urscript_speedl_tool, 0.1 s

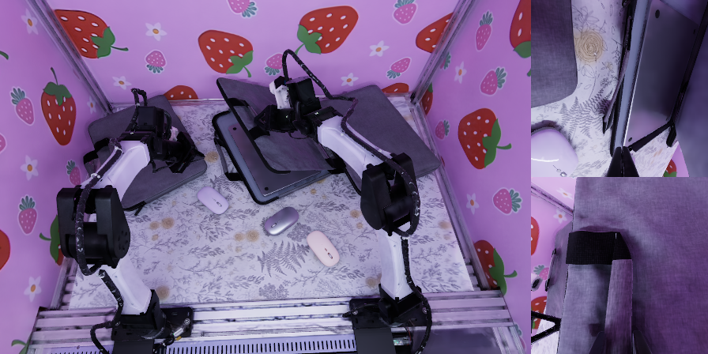R -26 730 604, -71 56 42, 70 63 34, 20. L -205 784 518, 54 75 37, 61 -66 44, 0. Camera 910, -1 87 49, 100 2 0

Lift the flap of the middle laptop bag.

speedl(in_tool([0.000, 0.009, 0.000, -0.03, -0.01, 0.02]), a=5) # right
rq_move(255) # right
speedl(in_tool([0.000, 0.000, 0.000, 0.00, 0.00, 0.00]), a=5) # left
rq_move(255) # left
